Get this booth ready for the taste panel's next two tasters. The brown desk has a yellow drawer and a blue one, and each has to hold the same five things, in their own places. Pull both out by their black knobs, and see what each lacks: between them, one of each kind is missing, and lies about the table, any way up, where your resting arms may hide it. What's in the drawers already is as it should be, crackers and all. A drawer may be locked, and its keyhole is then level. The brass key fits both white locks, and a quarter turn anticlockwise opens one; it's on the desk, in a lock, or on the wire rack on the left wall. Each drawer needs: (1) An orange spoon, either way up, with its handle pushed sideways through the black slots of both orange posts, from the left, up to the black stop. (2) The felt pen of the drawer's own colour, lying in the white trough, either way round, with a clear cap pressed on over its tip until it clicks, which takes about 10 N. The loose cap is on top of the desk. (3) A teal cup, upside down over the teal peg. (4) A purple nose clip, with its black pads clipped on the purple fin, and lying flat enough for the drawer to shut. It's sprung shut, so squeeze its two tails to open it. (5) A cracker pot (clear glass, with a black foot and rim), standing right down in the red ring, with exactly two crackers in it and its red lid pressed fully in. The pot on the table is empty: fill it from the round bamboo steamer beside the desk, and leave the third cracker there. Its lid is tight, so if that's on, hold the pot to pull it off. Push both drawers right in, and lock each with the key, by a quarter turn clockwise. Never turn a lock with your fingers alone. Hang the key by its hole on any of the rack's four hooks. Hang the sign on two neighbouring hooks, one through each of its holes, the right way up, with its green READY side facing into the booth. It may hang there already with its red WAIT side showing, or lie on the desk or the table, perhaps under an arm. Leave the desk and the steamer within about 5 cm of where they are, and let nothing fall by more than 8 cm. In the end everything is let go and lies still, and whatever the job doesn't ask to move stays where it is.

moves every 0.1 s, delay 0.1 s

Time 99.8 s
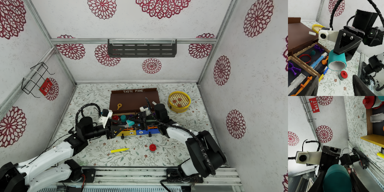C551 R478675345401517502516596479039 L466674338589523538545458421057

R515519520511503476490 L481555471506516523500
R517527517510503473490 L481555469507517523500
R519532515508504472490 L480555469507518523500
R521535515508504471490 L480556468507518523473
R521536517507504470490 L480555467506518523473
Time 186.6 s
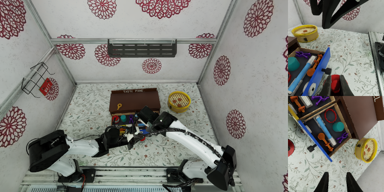C551 R512673343500584554542451576027 L494691331591527531532501405014

R494502497500497506533 L466479483499527502490
R489504493499494512533 L467478481498528502490
R489503494499495512517 L478481482499523501490
R484501493500493516500 L491483481499518500490
R478502493500491520500 L499490480499513499490
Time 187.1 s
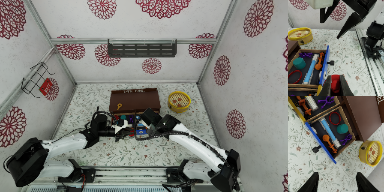C551 R511675341492584553543455578060 L480683333595529512512501401014

R476505490499489523500 L501493484499509499490
R473502490499488525500 L502490489501506498490
R470499491500487526500 L502489491501505498490
R468498491500487527500 L502489493501504498490
R468497491500487527500 L502489495501503498490
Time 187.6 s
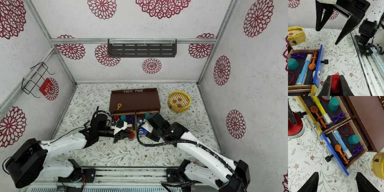C551 R506679337466580549544468584060 L480684330595530504505499400014

R467495490501487528500 L502491497502502498490
R467493490501486529500 L502495498
R467491490501486529500 L501499498
R467490490501487530500
R467488490501487530500
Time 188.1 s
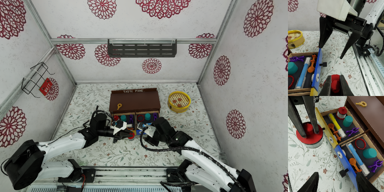C551 R499684332439568541540482590060 L480681329596529502502500400014

R473485493502490524500
R475482495502490523500
R477480495503491522500
R479484494502491521500
R483484495502493516500
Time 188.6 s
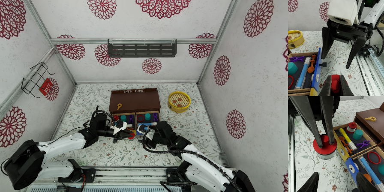C551 R493686329421552533534492594060 L480681329596529502502500400014

R484482496502494516500
R485484497502494515500
R486490495501494515500
R486491495500494514500
R487488496501494514500
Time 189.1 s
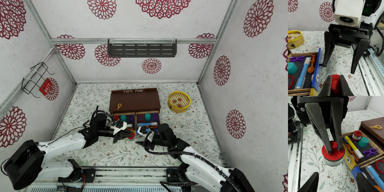C551 R490686327413541528529497596060 L480681329596529502502500400014

R489486498502495511500
R491484499503496509500
R493485500502497507500
R495489499501498505500
R496492499500499504500
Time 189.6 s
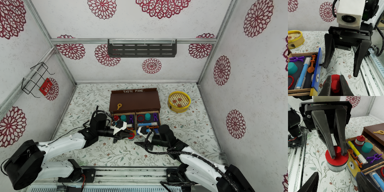C551 R487685326409533525526499597060 L480681329596529502502500400014

R497494499
R498496499
R499499499
hold
hold
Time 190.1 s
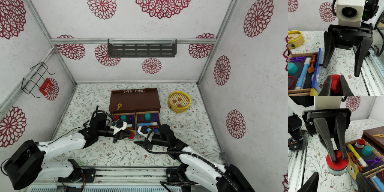C551 R487683326408530525526499597060 L480681329596528502502500400014

hold
R492505502500499496500
R486507504500499494500
R482506506501499494500
R485497509504501496500
R487488511507502499500
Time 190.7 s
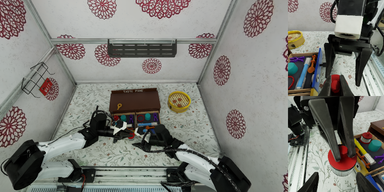C551 R484689326410538520523504597060 L480681329596528502502500400014

R487486511507502500500
R487489511506502500500
R489489510506502500500
R490488510506502501500
R488487510506501502500
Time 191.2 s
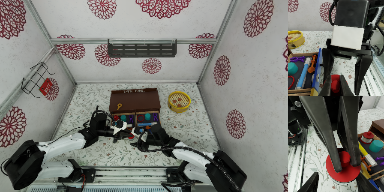C551 R481690327411541521524502597060 L480681329596528502502501400014

R487487510506501502500
R488487509506501502500
R490485509506502503500
R492484509505502503500
R494485508505502503500
